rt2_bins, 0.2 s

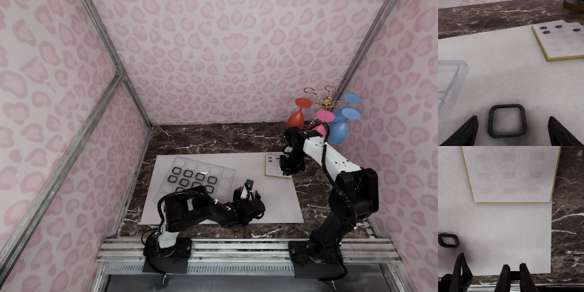R 307 -221 120, -4 9 -100, -13 -99 -8, 12. L 251 -49 40, 85 -22 -47, -25 -97 0, 75. Camera -117 36 887, 60 6 -79, 4 -100 -5

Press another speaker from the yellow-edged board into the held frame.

0 128 128 128 128 128 128 255 128 129 121 132 129 128 49
